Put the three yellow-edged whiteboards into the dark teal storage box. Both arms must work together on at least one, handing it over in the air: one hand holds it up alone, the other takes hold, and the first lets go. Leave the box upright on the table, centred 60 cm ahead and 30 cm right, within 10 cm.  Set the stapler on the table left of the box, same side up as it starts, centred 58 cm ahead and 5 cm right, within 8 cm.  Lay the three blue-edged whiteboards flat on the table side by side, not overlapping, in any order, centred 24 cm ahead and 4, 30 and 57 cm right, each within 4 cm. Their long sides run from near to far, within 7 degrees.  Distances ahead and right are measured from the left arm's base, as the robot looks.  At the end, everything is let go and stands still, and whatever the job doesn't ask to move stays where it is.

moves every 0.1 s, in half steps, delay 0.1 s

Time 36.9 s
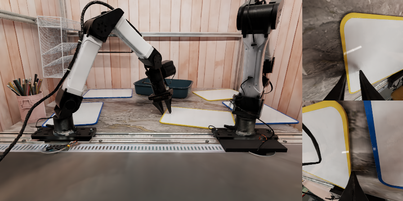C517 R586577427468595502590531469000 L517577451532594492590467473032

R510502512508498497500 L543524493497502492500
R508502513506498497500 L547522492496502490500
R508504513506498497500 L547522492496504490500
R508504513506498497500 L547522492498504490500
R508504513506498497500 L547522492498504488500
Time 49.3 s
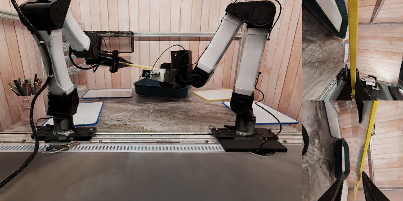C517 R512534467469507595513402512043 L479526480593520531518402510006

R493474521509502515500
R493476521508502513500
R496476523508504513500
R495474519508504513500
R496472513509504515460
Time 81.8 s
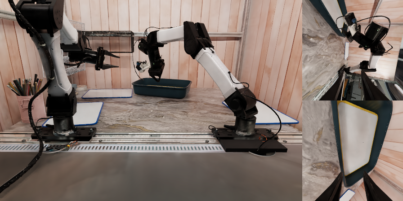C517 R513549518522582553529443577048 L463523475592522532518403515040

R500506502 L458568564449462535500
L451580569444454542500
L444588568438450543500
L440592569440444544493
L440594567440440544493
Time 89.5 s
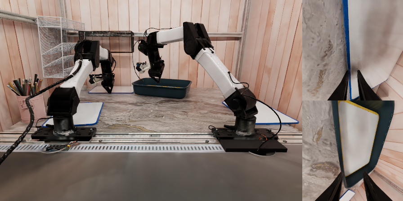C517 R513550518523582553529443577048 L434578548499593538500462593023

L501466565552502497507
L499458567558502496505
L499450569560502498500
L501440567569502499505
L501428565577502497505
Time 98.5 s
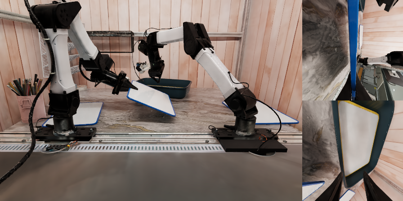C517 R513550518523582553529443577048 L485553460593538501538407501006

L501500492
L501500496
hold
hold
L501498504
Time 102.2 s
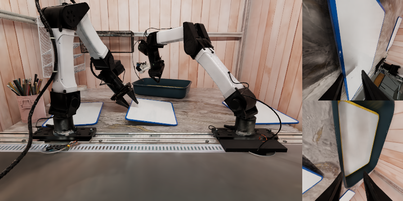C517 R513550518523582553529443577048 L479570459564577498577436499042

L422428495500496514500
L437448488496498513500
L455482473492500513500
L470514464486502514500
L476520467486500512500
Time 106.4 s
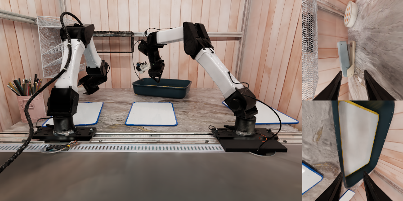C517 R513550518523582553529443577048 L393566526421542546547588500053

L474466541521494527500
L487472531519494517500
L493480519516496510500
L497490517513496506500
L498496514511496504500
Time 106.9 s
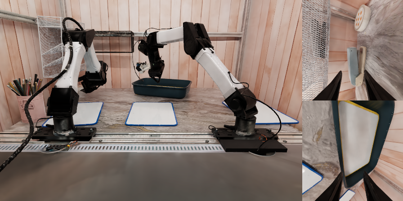C517 R513550518523582553529443577048 L391561530417530548537593505053

L498500511511496502500
L499502508508496501500
L499502506506498501500
L501498504
hold
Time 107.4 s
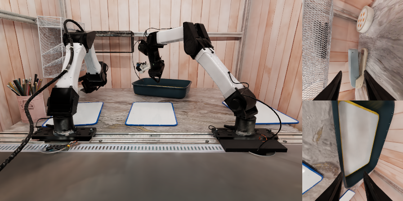C517 R513550518523582553529443577048 L390561531416527547535593510053

hold
hold
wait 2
L479508510498496498500
L456516517498490498500
L439522524498490498500
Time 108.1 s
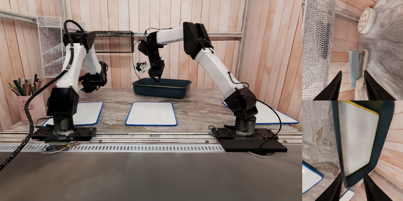C517 R513550518523582553529443577048 L389561533415526547535593512053

L434528519496492499500
L453528510494498499500
L468522513494502499500
L479514518496506499500
L479510522498506498500
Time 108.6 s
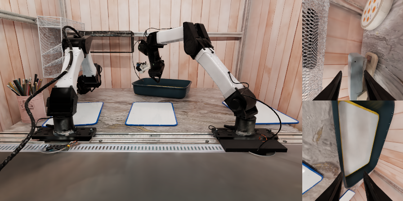C517 R513550518523582553529443577048 L379565536413527542534593513053

L476510516
L484510511
L486510511
L488508512
L484508515
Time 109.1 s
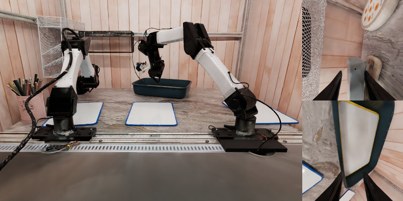C517 R513550518523582553529443577048 L375566537413527542535593512053

L486508512
L486508511
L489508510
L493506509500504498495
L495506507500504498495
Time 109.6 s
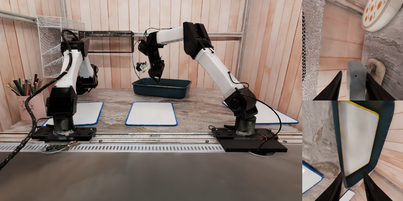C517 R513550518523582553529443577048 L373566539413527542535593513052

L497506505500504498490
L497506505500504498490
L497506505498504498490
L496502503500502500490
L496498501500500500490
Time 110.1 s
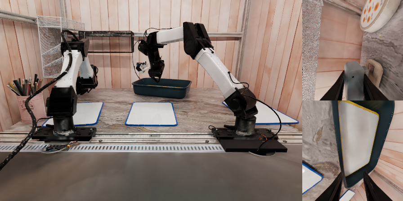C517 R513550518523582553529443577048 L373567539414528543536593511036

L496496501500500500490
L498498500500500500495
L498498500500500500495
L498496500500500502495
L500498500500500502505
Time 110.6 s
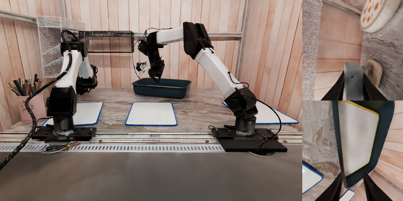C517 R513550518523582553529443577048 L373567539414528543536593511036

hold
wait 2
L506490497
L509480494
L530472485
L549464476
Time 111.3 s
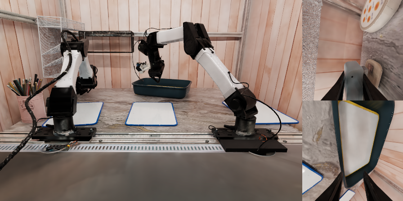C517 R513550518523582553529443577048 L373567539414528544536593511036

L569456462
L586444459
L578442467
L570444482506512499500
L562448496510526498500
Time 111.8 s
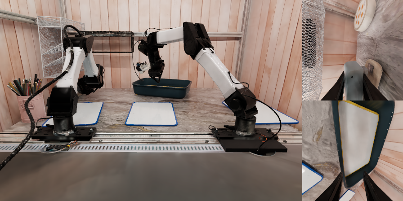C517 R513550518523582553529443577048 L387566535416529546536593506036

L563454504510538498500
L572450516512548498500
L582444527514556498500
L593444533514560498500
L599444536514564498500
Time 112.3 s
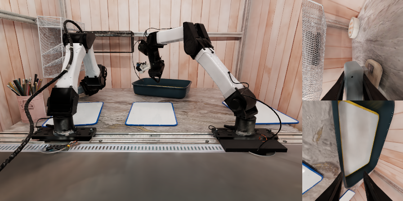C517 R513550518523582553529443577048 L396567534430532564538592495036

L599444536514564498500
L599446532514564498500
L598446530514564498500
L602446530514564498500
L606446527514566498500
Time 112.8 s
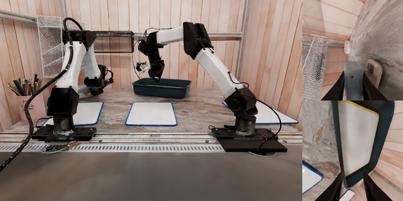C517 R513550518523582553529443577048 L410567538456533584536592483036

L610446526512566498500
L609448522512568498500
L611446520512568498500
L610446518512568496500
L610446516513568496500
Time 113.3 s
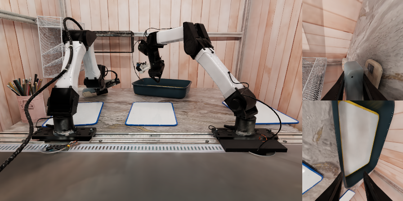C517 R513550518523582553529443577048 L425567543488534593530591471036

L610448516512568496500
L608448518513568496500
L607448521513566496500
L607454519512566496500
L606470513508566497500
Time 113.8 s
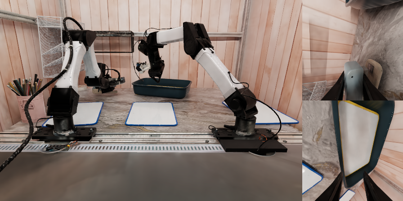C517 R513550518523582553529443577048 L441562546523530593521591465036

L582498503504550499500
L556516497502534498500
L537522492502522498500
L528514495504516497500
L522494500508512499500
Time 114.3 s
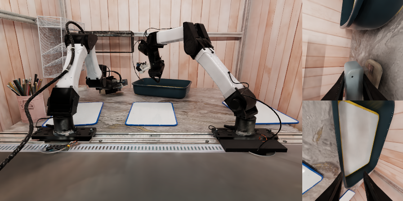C517 R513550518523582553529443577048 L449567547540531587514591461036

L520496501506510497500
L518498499504508497500
L518498499504508497500
L518498497502508498518
L518498497502506498518
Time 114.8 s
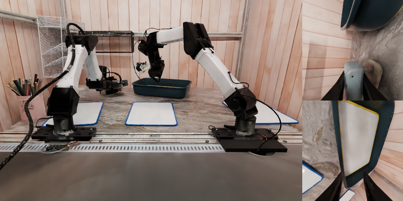C517 R513550518523582553529443577048 L449567547540529587514592463041

L518498497500506498513
L517502495497506496500
L513506496497506496500
L509506494496504499500
L499502480
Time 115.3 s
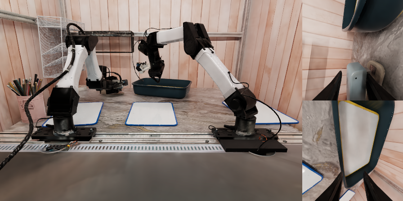C517 R513550518523582553529443577048 L450566547542527587514592464054

L490496465
L488496465
L488480463
L482476466
L480472465
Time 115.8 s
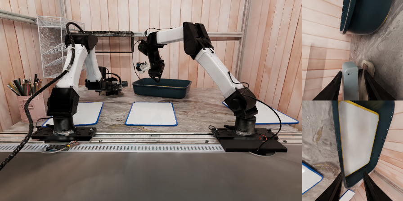C517 R513550518523582553529443577048 L450568542544529585513592462054

L479470469
L482466475
L482462479
L485460480506500499500
L483460481508500501500
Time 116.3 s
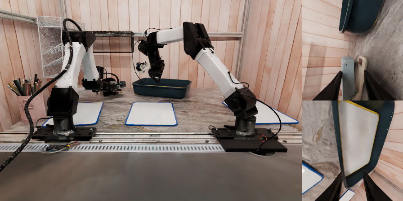C517 R513550518523582553529443577048 L448567538544531584514591460054

L485462482508498501500
L488464486506498501500
L490464491506498501500
L491464495506498501500
L491468493506498501500
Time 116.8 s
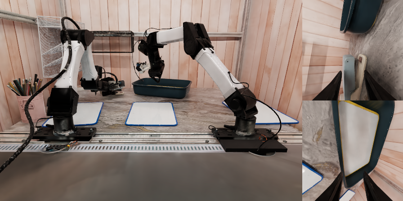C517 R513550518523582553529443577048 L447566536544530585514591460054

L491470493
L491472495
L494482499
L496496499
L500506498
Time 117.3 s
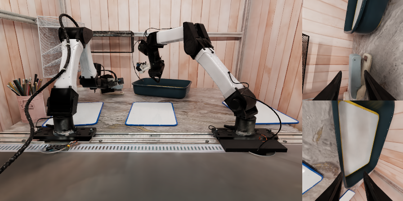C517 R513550518523582553529443577048 L446561535543527586514592464054

L500506498
L500504500
L500504500
L500504500
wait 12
L490502489490486491500
L479500481481474485500
L464498463469452473500
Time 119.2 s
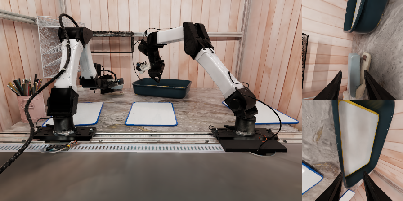C517 R513550518523582553529443577048 L444564534540531586517590460054

L452480455465434461500
L445476448466420453500
L440484445465412447500
L431500438468406442509
L424508432470402440509
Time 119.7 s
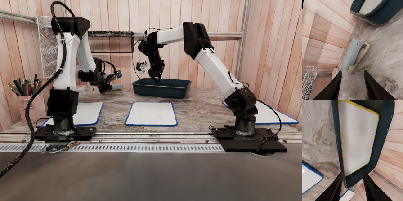C517 R513550518523582553529443577048 L435560524510542590555573460057

L423512426476400439511
L422510424480398440506
L424510421486396439509
L423514415488394441506
L422518410492394442510
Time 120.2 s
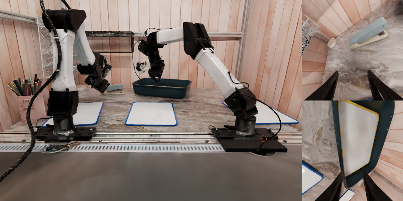C517 R513550518523582553529443577048 L422561511477556580590543497073

L421518406497392446507
L421514406502392449510
L422510408504390453507
L418506408507390456509
L414502409510388460505
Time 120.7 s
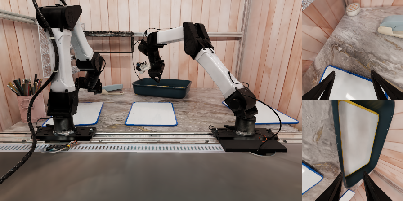C517 R513550518523582553529443577048 L409566495454569555584514552087

L413506403508388464500
L417508400507388468500
L416510398504390475500
L416516394501392480500
L420524398496402487500
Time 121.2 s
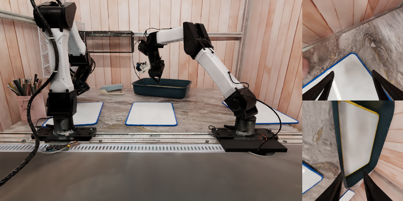C517 R513550518523582553529443577048 L393567479444579524534495594089

L427530401490412491500
L446524418489432496500
L457516436490446500500
L475504458490466502500
L485500472490480504500
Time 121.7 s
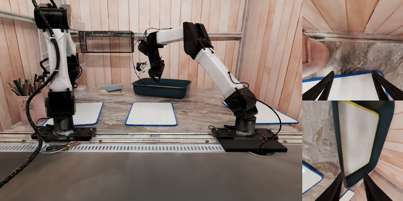C517 R513550518523582553529443577048 L382572467444583499492495600089

L492498479490490504500
L495498483488494504500
L493498483488496504500
L493498483488496504500
L493498485490498504500
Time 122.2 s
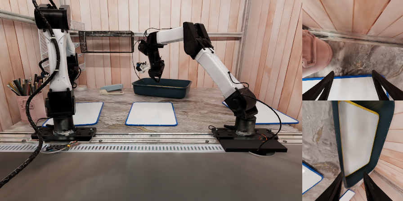C517 R513550518523582553529443577048 L382572466444583496488496599089

L496498488492498503500
L497498492
hold
hold
hold
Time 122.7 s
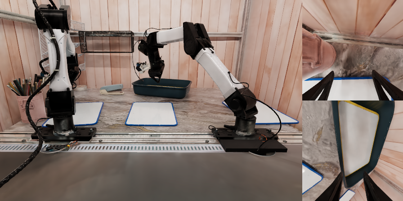C517 R513550518523582553529443577048 L381572464443582493487500599089

hold
L498510502
L494520501
L494526503
L496528501
L502528500
L503528495
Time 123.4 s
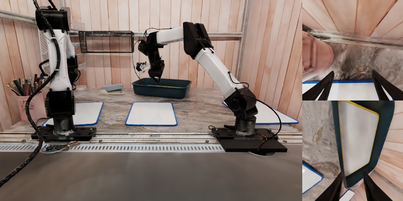C517 R513550518523582553529443577048 L380575465442581493486499599090

L507530493499502496500
L511532490497502494500
L522534488496504488500
L535536488495504485500
L545532490497504484500
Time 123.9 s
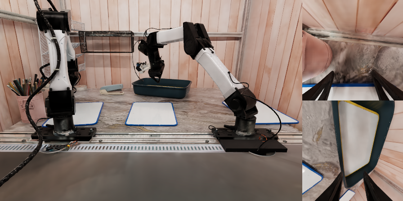C517 R513550518523582553529443577048 L381578464443582492486500599090

L554530493497506482500
L564528495497508482500
L570528494495512483500
L578526493493514485500
L584526494493516485500
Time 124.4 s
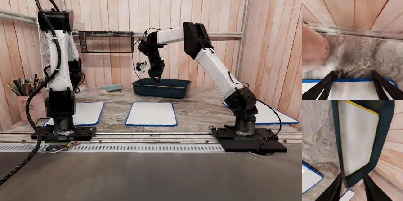C517 R513550518523582553529443577048 L386578466442582495489499599090

L599528496493516483500
L607528494493516483500
L610528494493512481500
L611528496493510481500
L598530494493506481500
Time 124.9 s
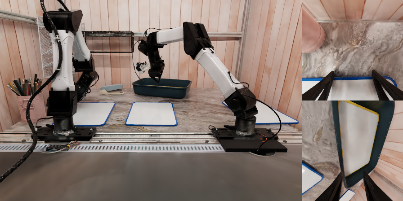C517 R513550518523582553529443577048 L401577470441581501501499600090

L586530492495504481500
L565530487495500481500
L550530484495498481500
L540530485495496481500
L536530486495498481500
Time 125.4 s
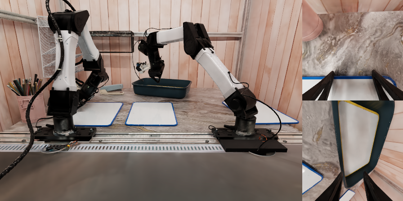C517 R513550518523582553529443577048 L407577471441580502503499600090

L504512489496498488500
L475494494500498498500
L466466493
L467440495
L484442499
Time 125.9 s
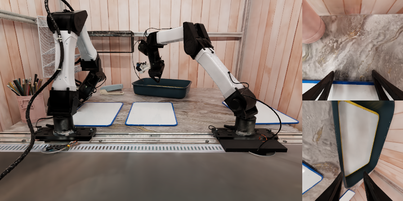C517 R513550518523582553529443577048 L403575470441581499499500600090

L496456503502506498500
L503480495497506496500
L505492491495506497500
L503492493495506497500
L504492497
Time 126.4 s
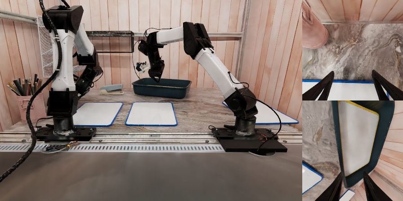C517 R513550518523582553529443577048 L402571471441581501500499600090

L504492497
L504492499
L504496501
hold
hold
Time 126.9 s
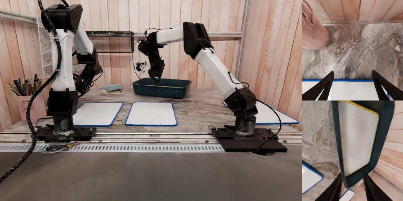C517 R513550518523582553529443577048 L402570470442581501502500600090

hold
hold
hold
R529500489500504500500
R559500478500506500500
R603496459500512502500
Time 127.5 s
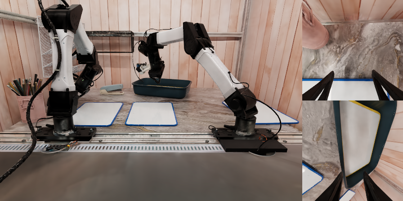C517 R516554515526583549527445579048 L402570470442582501502500600090

R629468460507518507500
R636452465514522512493
R633456468516524513493
R630476464512524512487
R629492460510524511490
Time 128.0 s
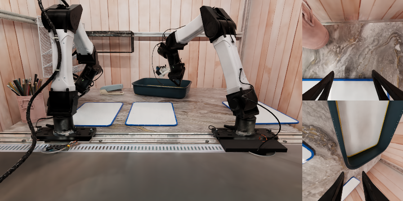C517 R547553503533583544540445574038 L402570470442582502502500600090

R631498458508524509486
R633498456508526509491
R631498458510526509487
R631500456509528507491
R633506456509530507488
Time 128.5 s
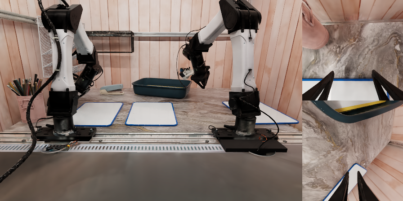C517 R577556492540584535555447564017 L402570470442582502502500600090

R633508456507530505493
R633512456507532505488
R633514456507532505491
R631516456509532505500
R631518456509534503500
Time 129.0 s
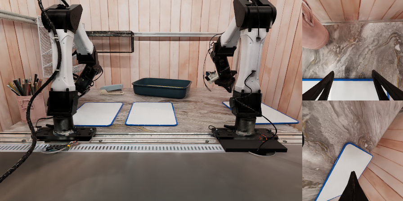C517 R607561480547585523571448547000 L402570470442582502502500600090

R631520458509536503500
R633520460508538501500
R633528460506538501500
R633542456505540503500
R621542462503538504500
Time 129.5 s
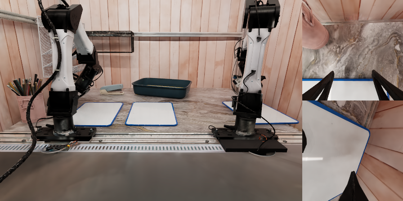C517 R636566467552585508583448522000 L402570470442582502502500600090

R615530473506534501500
R592514491510526498500
R571508498510520498500
R539502506508512499500
R520500513506506499500
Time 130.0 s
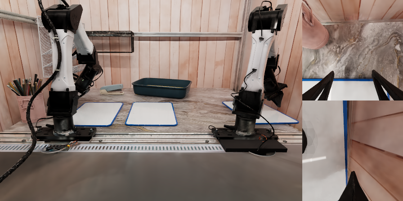C517 R653572460552586498586448506000 L402570470442582501502500600090

R508498513506502499500
R506498513506502499500
R504498512506502499500
R504498512
R504498512
R504500510
